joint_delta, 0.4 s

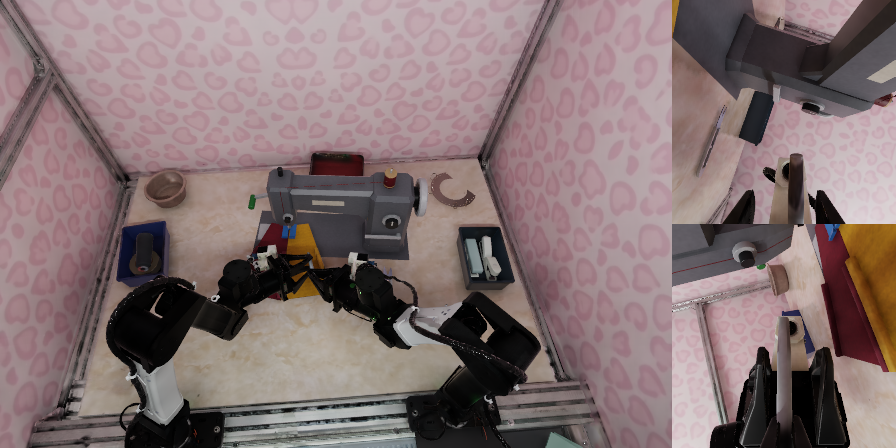R joints 40 89 26 50 -10 100, 295 -12 142, 61 76 -23, -30 -4 -95, 7. L joints -31 109 33 69 32 -103, 332 1 124, 46 -88 -11, 31 4 95, 36. Camera -137 -36 998, 55 -4 -83, -7 -100 0

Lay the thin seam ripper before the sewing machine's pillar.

R501486500474504490493 L519470463509520505548
